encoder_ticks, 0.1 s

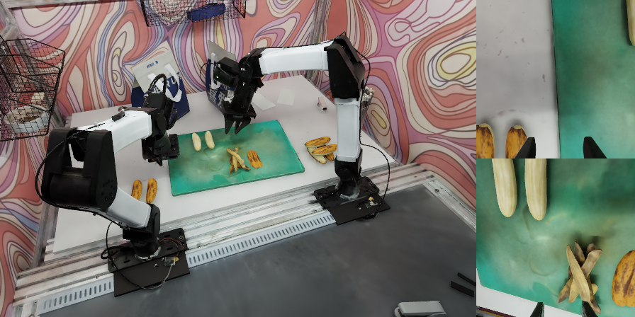R joints 44 104 87 -59 -7 48, 272 -18 126, 9 27 -96, -6 -96 -27, 30. L joints -27 64 42 -40 -10 -17, 247 208 97, 47 -6 -88, -13 -99 0, 39. Camera -475 210 709, 70 -23 -67, -32 -95 -1
2544,3227,3041,1374,1964,2597,30,1739,2778,2521,1587,1939,1851,39

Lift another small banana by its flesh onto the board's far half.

2509,3286,3145,1282,1851,2556,31,1808,2670,2471,1512,1988,1935,40
